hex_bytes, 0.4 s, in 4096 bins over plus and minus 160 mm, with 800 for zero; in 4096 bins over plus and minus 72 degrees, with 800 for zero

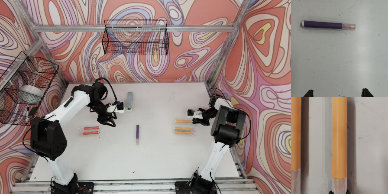R 312 852 495, -46 88 12, 8 -9 99, 14. L -171 724 423, 51 85 -15, 1 -18 -98, 49. Camera 878, 0 77 63, 100 0 0

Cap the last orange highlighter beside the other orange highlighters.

7FF8058047FC7F9802FFF800800800800800800739
